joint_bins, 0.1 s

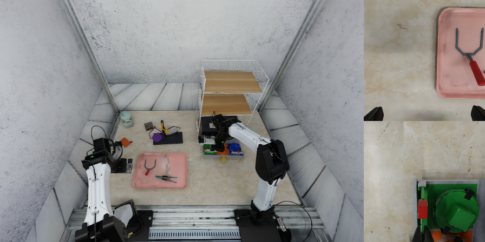R joints 22 109 86 -61 -14 -64, 338 -123 93, 1 27 -96, 100 -5 -1, 2. L joints 22 59 56 -69 7 20, 198 365 157, 32 0 -95, 1 -100 0, 93. Camera -135 56 890, 66 0 -75, -1 -100 0

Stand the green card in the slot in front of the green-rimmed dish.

128 128 128 128 128 128 2 128 128 128 128 128 128 255
